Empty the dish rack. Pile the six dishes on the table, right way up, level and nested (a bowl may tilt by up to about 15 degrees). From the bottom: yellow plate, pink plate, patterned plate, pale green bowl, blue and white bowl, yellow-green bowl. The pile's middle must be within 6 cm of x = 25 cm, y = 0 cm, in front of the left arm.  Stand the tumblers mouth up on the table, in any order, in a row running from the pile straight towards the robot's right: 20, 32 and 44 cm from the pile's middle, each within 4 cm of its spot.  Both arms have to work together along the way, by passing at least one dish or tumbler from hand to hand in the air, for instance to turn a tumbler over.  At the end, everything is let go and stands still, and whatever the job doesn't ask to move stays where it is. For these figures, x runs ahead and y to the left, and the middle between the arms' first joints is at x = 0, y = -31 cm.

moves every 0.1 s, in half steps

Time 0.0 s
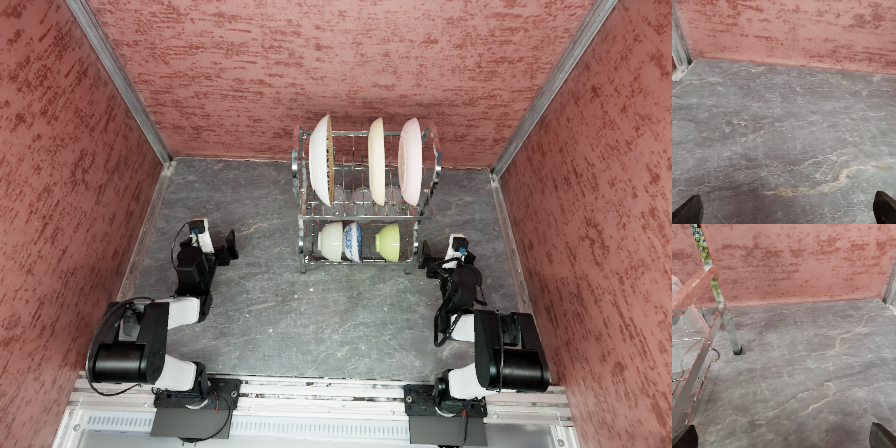C559 R580720372499523597600504500093 L419720374495534594599492508093

R475500451481478505500 L484492482488500501489
R450500400463456508500 L467482465474500503489
R443442375473448508500 L450444458478498504483
R438406378486446508500 L447414465485498504489
R431406392487446505493 L448408472488500504484
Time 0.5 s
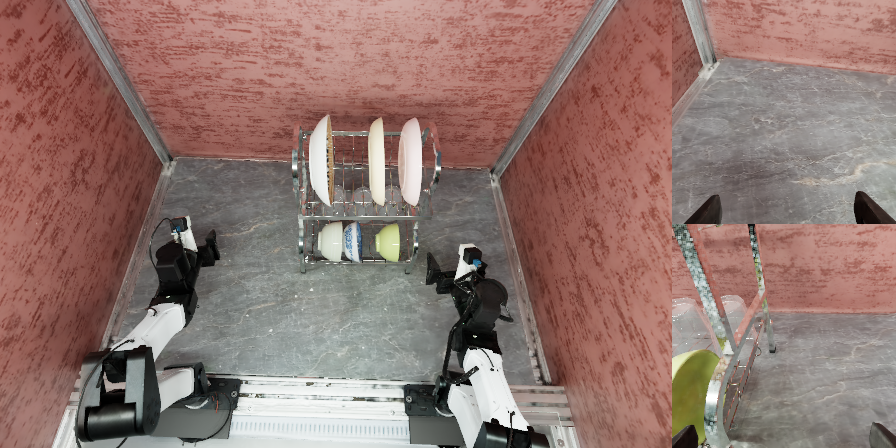C559 R574702355481521596598505518092 L410709368491539591599493513070

R427398407485446504493 L449414471487502505489
R415390424487446503476 L450416468485502504483
R409384432488446501479 L454412467487502505488
R403380444491446502471 L454406467489502506483
R399374452494448499481 L456404466491502505489
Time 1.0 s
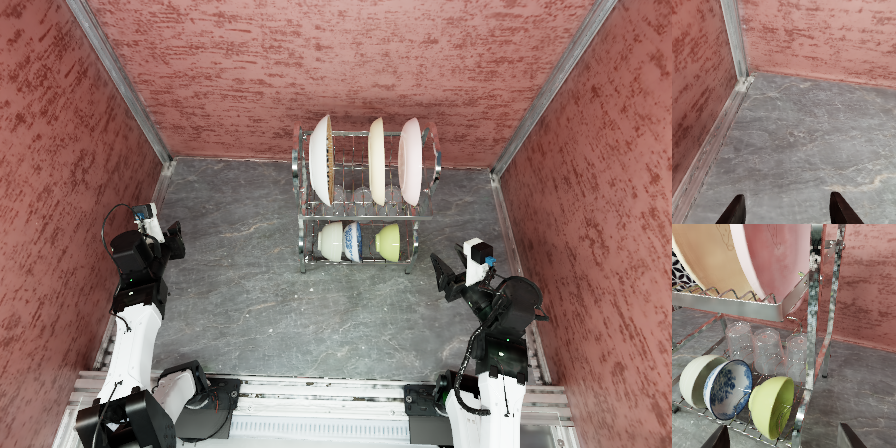C559 R562676344458520588590503543058 L399693364485543589598496518046

R396366477499452498473 L448390469497498505484
R398364499502456499482 L442374474502496509489
R421404526500470500491 L465406481503500508494
R447442546497486500500 L487448490502504506500
R470478546 L506492495497508502500
